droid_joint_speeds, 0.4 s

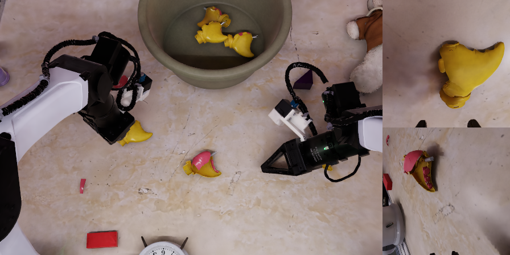R joints 10 103 47 -33 -55 -13, 244 -123 49, -13 81 -58, 33 -51 -79, 14. L joints -19 106 72 -53 -2 22, 323 200 52, 4 0 -100, -65 -76 -3, 35. Camera -7 -1 850, 39 4 -92, 2 -100 -4

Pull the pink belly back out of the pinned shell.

[0.00, 0.00, 0.00, 0.00, 0.00, 0.00, 0.85, 0.01, -0.01, -0.01, 0.00, 0.00, 0.00, 0.62]
